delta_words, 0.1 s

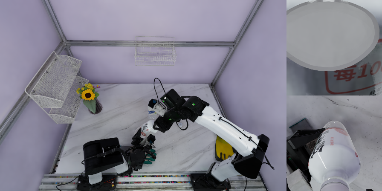R 82 631 339, -45 88 15, 57 16 81, 58. L 17 753 349, 23 6 97, 85 48 -23, 63. Camera 882, 1 77 64, 100 -1 0

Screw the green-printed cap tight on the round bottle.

R close 7 L right 0 close 40
